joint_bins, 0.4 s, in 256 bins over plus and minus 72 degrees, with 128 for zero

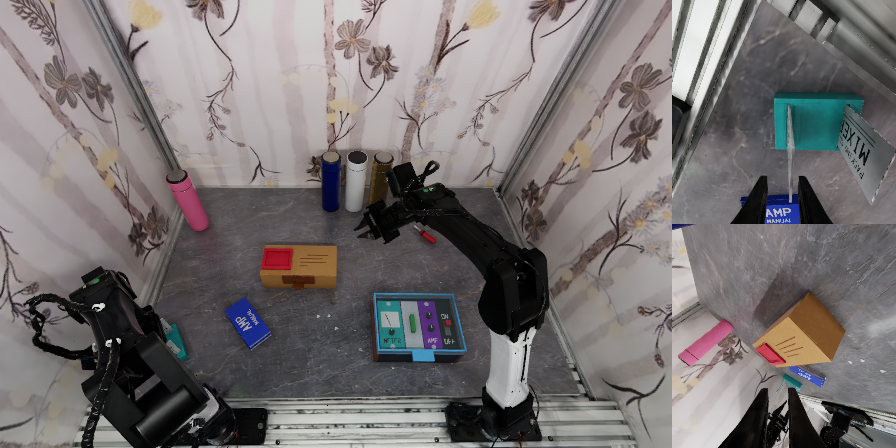R joints 24 116 105 -49 -31 83, 417 -19 184, 17 64 -75, -71 -44 -54, 16. L joints 45 78 58 -71 1 -79, 148 454 108, -2 -1 -100, 84 54 -2, 24. Camera -116 62 882, 62 -2 -78, -1 -100 1

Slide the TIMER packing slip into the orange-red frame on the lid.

128 128 128 128 128 128 42 128 128 125 132 128 128 60
